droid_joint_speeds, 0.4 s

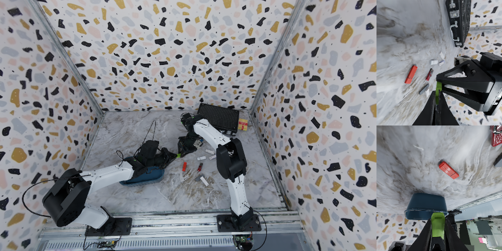R joints 29 123 107 -76 -30 89, 315 -35 117, -26 43 -87, -87 -49 2, 17. L joints -39 89 45 9 18 -79, 297 -2 129, 43 -73 -53, 27 -45 85, 7. Camera -102 -52 880, 63 -3 -78, -3 -100 1

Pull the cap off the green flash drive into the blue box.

[0.00, 0.00, 0.00, 0.00, 0.00, -0.01, 1.00, 0.08, -0.27, -0.09, -0.24, 0.07, 0.05, 1.00]
